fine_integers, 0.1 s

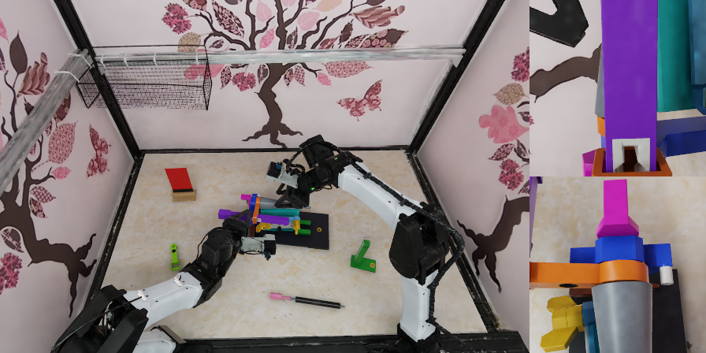R 385 8 175, 8 69 -72, 99 -15 -4, 44. L 329 107 160, 89 -39 -24, -23 7 -97, 28. Camera -126 64 894, 64 -1 -77, -3 -100 0
38528,769,17527,-19273,-16235,-7299,4392,32852,10681,15989,-11479,17025,-13589,2830

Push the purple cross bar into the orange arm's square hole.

38519,767,17524,-19273,-16231,-7296,4365,32839,10810,15795,-11534,17077,-13507,2802
